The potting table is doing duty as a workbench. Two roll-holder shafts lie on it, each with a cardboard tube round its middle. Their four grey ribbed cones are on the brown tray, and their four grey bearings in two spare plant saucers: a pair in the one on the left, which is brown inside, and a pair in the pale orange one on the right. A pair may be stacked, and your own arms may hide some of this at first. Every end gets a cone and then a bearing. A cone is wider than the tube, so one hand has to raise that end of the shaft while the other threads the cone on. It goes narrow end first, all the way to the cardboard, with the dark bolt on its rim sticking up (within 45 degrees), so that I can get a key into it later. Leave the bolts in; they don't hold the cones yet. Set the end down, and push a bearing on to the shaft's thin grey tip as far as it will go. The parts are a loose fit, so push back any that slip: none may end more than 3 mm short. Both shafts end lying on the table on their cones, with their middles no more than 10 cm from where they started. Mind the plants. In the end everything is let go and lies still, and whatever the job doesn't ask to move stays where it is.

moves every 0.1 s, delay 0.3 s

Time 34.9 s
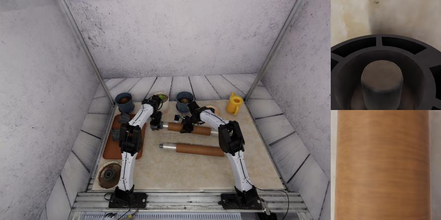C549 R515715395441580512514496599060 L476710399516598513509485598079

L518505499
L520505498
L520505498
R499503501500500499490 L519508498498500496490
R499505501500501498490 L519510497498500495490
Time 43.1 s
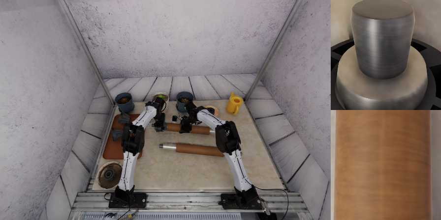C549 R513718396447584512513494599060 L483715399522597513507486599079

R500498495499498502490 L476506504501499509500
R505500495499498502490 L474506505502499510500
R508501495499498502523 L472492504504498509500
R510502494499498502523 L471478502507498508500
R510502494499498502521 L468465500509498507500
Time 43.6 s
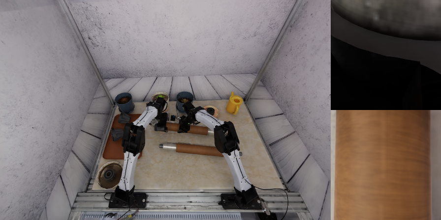C549 R511718397447584514516493599060 L491714397535593509508487599087

R516505490497499497500 L464455500511498507500
R519505489496500495500 L463460502511499508500
R521504489496500494500 L454478498508505513500
R522504488495500494500 L446496494505511518500
R525492488497501495500 L437509489503516522500
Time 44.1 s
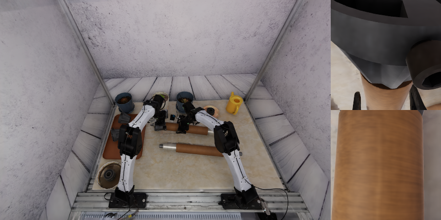C549 R508717399441579516515491599082 L489703396537591516506480598087

R525479488499501496500 L432511487503520524500
R526466489502501497500 L432508485503523525500
R527459492504502498500 L434504484504525525500
R526459492504504499500 L435504481503527524500
R524463490504506499500 L434505479501528524500
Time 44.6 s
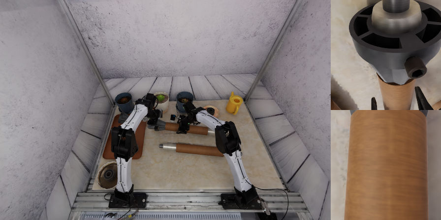C549 R508713397441579516515491598082 L477699392533593515522477595087

R518477488502512499491 L434505478499528524500
R512487487501518500491 L435505477498528523500
R508497489500524500486 L436504474497529523500
R503502491500527501491 L437503472497530522500
R500502493501529502486 L438501471496530522500
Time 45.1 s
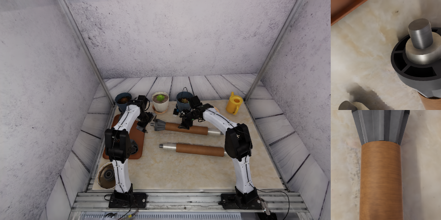C549 R512694395437573528521482596076 L462699387524597509552480583087

R502501496502531503491 L438501470495530521500
R505499500502531505486 L440500469494531520500
R506498502502531507490 L441500468492531519500
R507497503502531510492 L442500466491531519500
R507498502501530511500 L443499465490531518500
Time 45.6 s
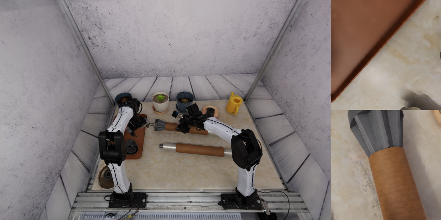C549 R509693388442569543546484587054 L448699378515599501577488563087

R506497501501529513500 L453499472492524516500
R506496502501528514500 L463498481494517514500
R506496501501527516500 L471498488496511513500
R507495501502527516500 L474499490496507512500
R507495502502527517500 L475499490496505512500
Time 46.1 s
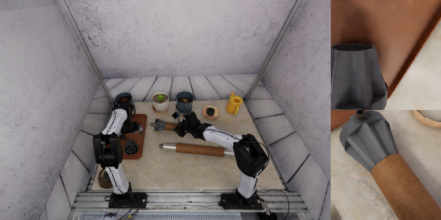C549 R506693385447561558571494571045 L437699370506599492592497538087

R507493502502526518500 L475499490496504512500
R508493503502526520500 L477499491497503511500
R509493502502526520500 L481499494498502510500
R509492503502526521500 L486499497499501508500
R509492502502526521500 L490499499500500506500
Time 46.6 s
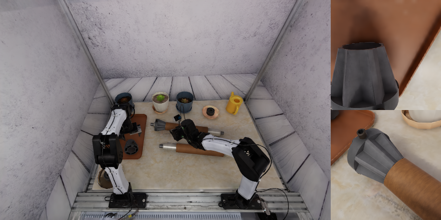C549 R503692381448551568583511555045 L435699369503599491595500532087

R510492503502526521500 L494500500500500504500
R512496503501526521500 L497500500
R512500503501525521500
R513505502500525520500
R513511502498524520500
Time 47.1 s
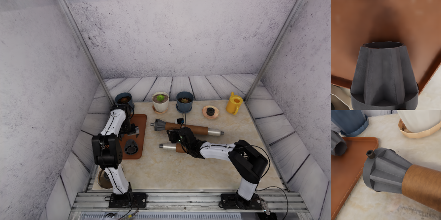C549 R500689377452536580586537535045 L430699367495599489595508530087

R514514501497524519500
R515513501497524520500
R515513501497523520500
R516514501497522520500
R516515501497522520500
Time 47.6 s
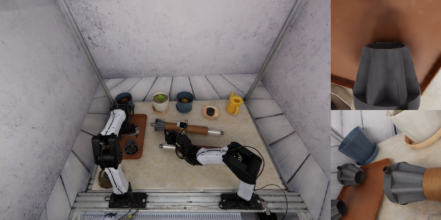C549 R498686374458523588575563519045 L430699367494599489595509530087

R516515500497521520500
R515515499496520521500
R515513500497519521500
R515511501497519522500
R514510501497518522500
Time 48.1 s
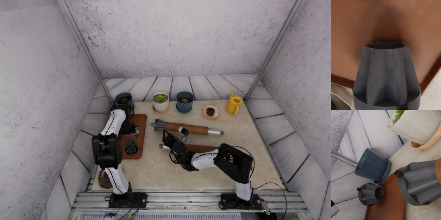C549 R496687370466514593554584507045 L430699367494599489595509530087

R512508501497517523500
R511508500497516524500
R511510500497516523500
R513512502497514515500
R514513503497514514500
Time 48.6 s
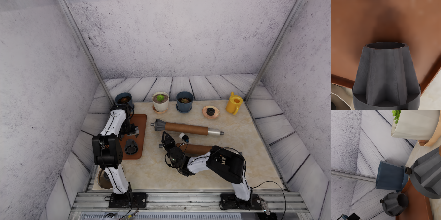C549 R494688367473508596525597499045 L430699367494599489595509530087

R513513502497514514500
R512514503497513511500
R511517500497512512500
R511517500496513513500
R511517501496512510500
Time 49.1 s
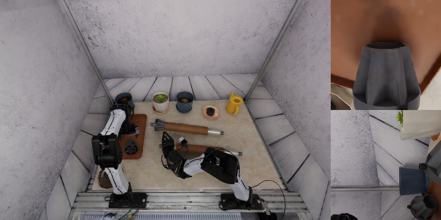C549 R493687365479502598496600497045 L430699367494599489595509530087

R512517503496511504500
R514518504497509499500
R514519506497509495500
R513521506497508493500
R512521506496508492500
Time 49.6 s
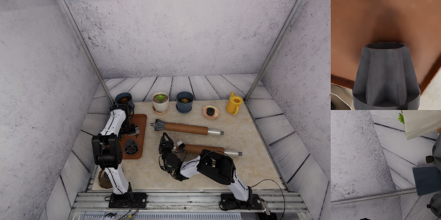C549 R492687363484499599476597497045 L430699367494599489595509530087

R511519505497507493500
R508513503497505494500
R505508502498503495500
R502505501499501496500
R501502501
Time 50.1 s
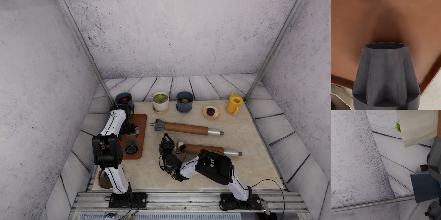C549 R494690363489501599477597496045 L430699367494599489595509530087

hold
hold
hold
hold
L499515501
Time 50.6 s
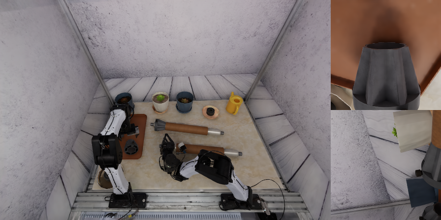C549 R494691363491503600480598496045 L430699367494599489595509530087

L499528502
L499527502
L498527505
L498525507
L497525505
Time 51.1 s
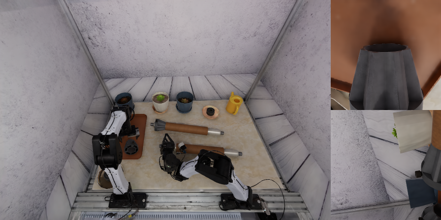C549 R495691363491503600481598496045 L430703366494599487595509530087

L497523504
L497521505
L497521503
L497520502
L497517502
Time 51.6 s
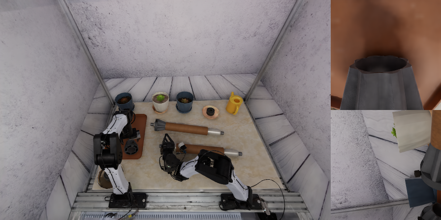C549 R494692363491503600481598496045 L430710366494599490595509530087

L497516501
L497517500
L497519499497500500500
L497520499496500500500
L497517499497500500500
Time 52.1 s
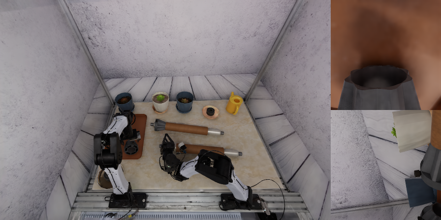C549 R494692363490503600481598496045 L430713367494600492595508531087

L497515499497500500500
L497512498497500500500
L498510499497500500500
L498510499497500500500
L498510499496500500500
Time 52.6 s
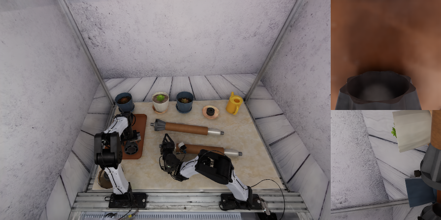C549 R494692363490503600481598496045 L430716367494599492595508531087

L498509499497500500500
L498506499
hold
hold
hold
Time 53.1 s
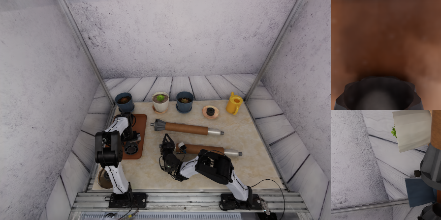C549 R494692363490503600481598496045 L429719366494599489595509531087

L500499500500501500476
L500499501500500500476
L500500501500500500483
L501500501500500499483
L501500501500500499483
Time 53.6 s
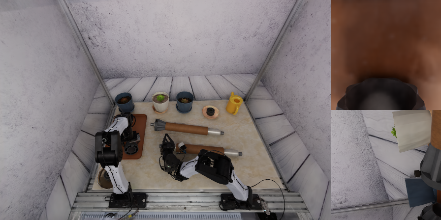C549 R494692363490503600481598496045 L429719366494599489595509531081

L501500501
L500499501
L500499501
hold
L500486501505500500490
L500472501510500501490
L500460502514500501490
L500448502518500501490
L505445504520499499490
L510449504519498497490
L522459507517496493490
L532466512517494489490
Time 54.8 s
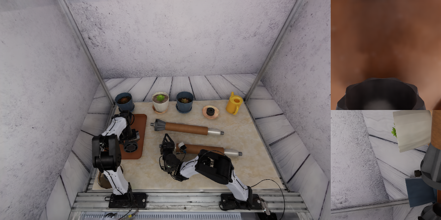C549 R494692363490503600481598496045 L429711368495600500595505532081

L531474512514494490490
L535473517516493488490
L537471521519492486490
L534470522519492487490
L539467524521492485490
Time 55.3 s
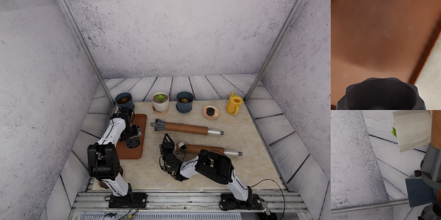C549 R494692363490503600481598496045 L436701370502599513593494535081

L541467526521492483490
L537469524520492484490
L540467526521492483490
L542463528522491482490
L539463527522493483490
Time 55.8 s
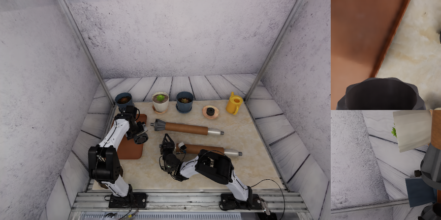C549 R494692363490503600481598496045 L447697375512596525589479540081

L542459530523493482490
L543456531525492481490
L540456530524492482490
L542453531525492480490
L540451532525492480490
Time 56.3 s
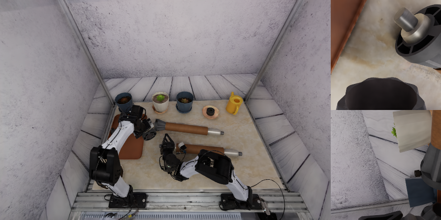C549 R494692363490503600481598496045 L460695381523590538581461544081

L539449532526493480490
L531451527523495484490
L526452525522495485490
L523452525522495486490
L523454524521495486490
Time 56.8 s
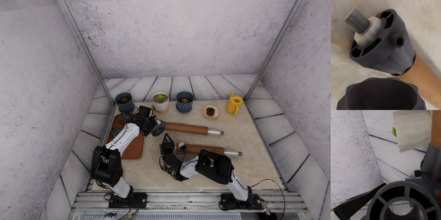C549 R494692363490503600481598496045 L472692386531581550571445545081

L523455522521496487490
L521455521520497488490
L518457520519497489490
L517457520519497489490
L517458520519497489490
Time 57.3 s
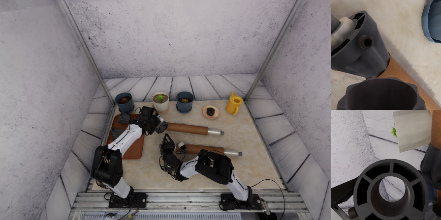C549 R494692363490503600481598496045 L478690389534575557564437544081

L518459519518497489490
L516460518517498490490
L514461517517499491490
L511462516516499492490
L511463516516499492490
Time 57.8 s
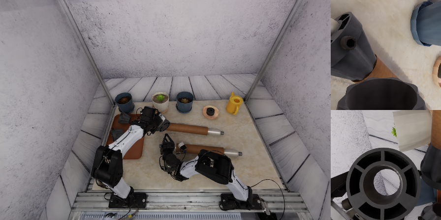C549 R494692363490503600481598496045 L481688391536571561560433543081

L511464515515499492490
L511464515515500492490
L510465514514500493490
L508468512513500494490
L506471510512500495490
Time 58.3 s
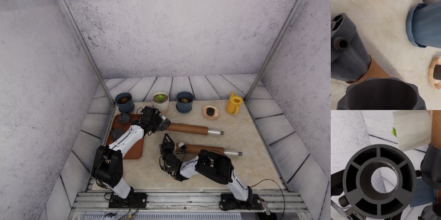C549 R494692363490503600481598496045 L482687392536569563559431542081

L504474509510500495490
L502478507508500496490
L501486505506500498490
L500494503
hold
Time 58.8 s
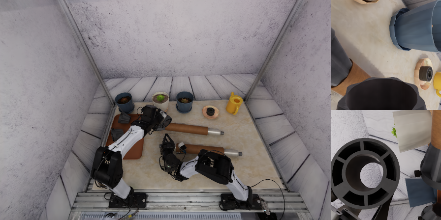C549 R494692363490503600481598496045 L484681394539561569556425536081

L499502500
L499503499
L500503499
hold
hold
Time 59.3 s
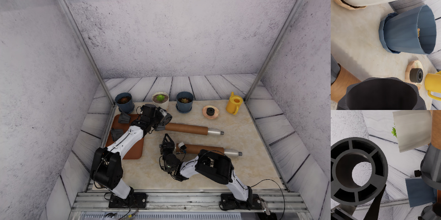C549 R494692363490503600481598496045 L484678395540558571554422532081

hold
R502498514500500499500
R504497529501499498500
R503496532
R499495534501498498500
R492497528500496497500
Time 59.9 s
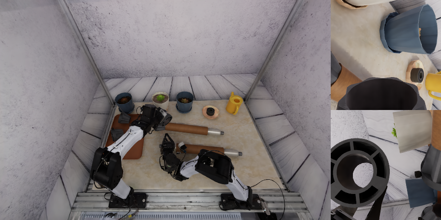C549 R495692365491503600481598496045 L484678395540558571554423533081

R490501522500496496500
R488505519499496496500
R490508518499497496500
R491511517499497496500
R491515515498497495500
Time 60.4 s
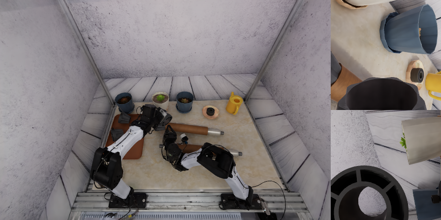C549 R498687377492501600480598498045 L484678395540558571554423533081

R491517511498497495500
R491515510498498496500
R491514510498498496500
R492513508498498496500
R493514509498498497500
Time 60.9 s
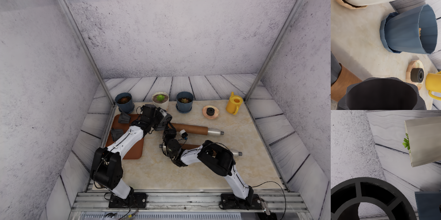C549 R498686383491500600480598498045 L484678395540558571554423533081

R493513511498499497500
R493513510498499497500
R494513508498499497500 L502501498
R494513507499498498500 L503502497
R494514506499498498500 L503502497498502499490
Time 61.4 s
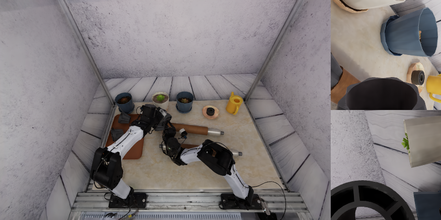C549 R497686385491501600481598498045 L483678396538558572555423532081

R494513506499498498500 L503502497498502499490
R494513506499498498500 L503502497
R495511505 L503502497498502499490
R496507503 L504502497498502499490
R497502499
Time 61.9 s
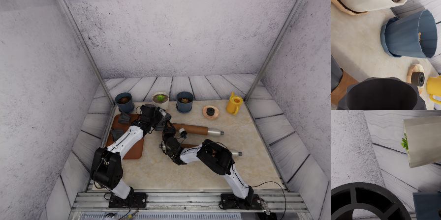C549 R497687386491501600482598497045 L483678396538557573555423532081

R498499497 L496497505501497500490
R499499497 L495496506502496501490
R500499498 L495496506502496501490
L495496506502497501490
L496496505502498501490
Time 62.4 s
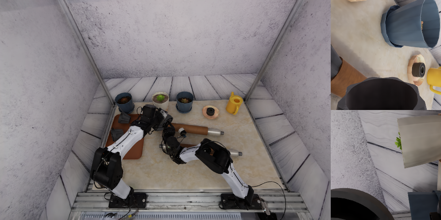C549 R496690387489502599484599496045 L485679394542559569555423533081

L498496504
L500496503
L501496503
L501497502
L501498501
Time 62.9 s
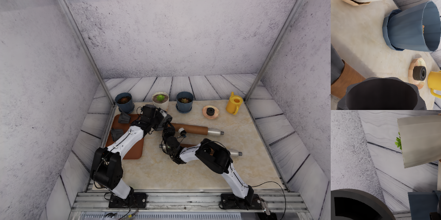C549 R496690387489502599484599496045 L484679394540559570555423534081

hold
hold
R500499499500501500460
R500499499500500500460
R500500500499500499472
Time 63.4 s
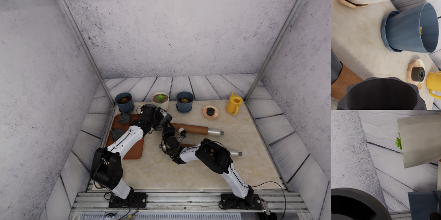C549 R496690387489502599484599496045 L484678395540559570555423533081

R501500500500500501472
R501499500500500501472
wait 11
R500499500 L501502501501500500514
R500497500 L501504501501500500507
R500496500 L500505501501500500506
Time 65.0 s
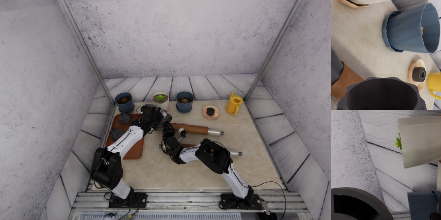C549 R496690387489502599484599497028 L484679395539559570555423534081

R497491499 L498514497497499500500
R494489497501498497490 L491512493494499501500
R493488497502497496490 L485507490493499501500
R492487497502497496490 L478499488493499501500
R492485496503497497490 L474493485492499501500
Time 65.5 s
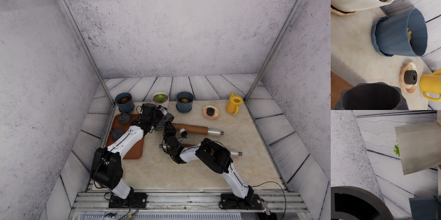C549 R498691388493504600480598495028 L485675397541554574554420528087

R492479497505497499490 L468490481491500502500
R492472497507497502490 L464498477487500504500
R493468498508497504490 L469519475481500505500
R494468499508498506490 L478534474478500505500
R508468498504498501490 L487542475476501505500
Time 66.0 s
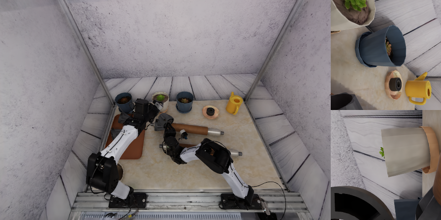C549 R498696387492510599488599489028 L478660399542543580551416518088

R521469496500497496490 L489543475477500504500
R534473495496496489490 L487538477478499504500
R540482495492496484490 L487536478479499504500
R544494499489496480490 L488535478480500504500
R545506499487496477490 L489535478481500504500
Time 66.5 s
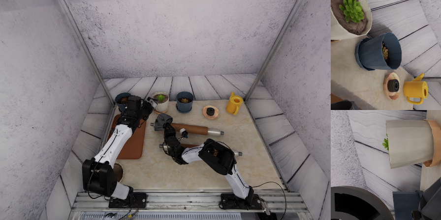C549 R499691385487510599495599489028 L472655398542543580552417518088

R544514496485495476490 L499543478484506507500
R544516494484494477490 L508550479487511511500
R545515492483493480490 L515556480489516513500
R546513492483492483490 L518562481490518515500
R534512494487494489490 L515561481488515512500
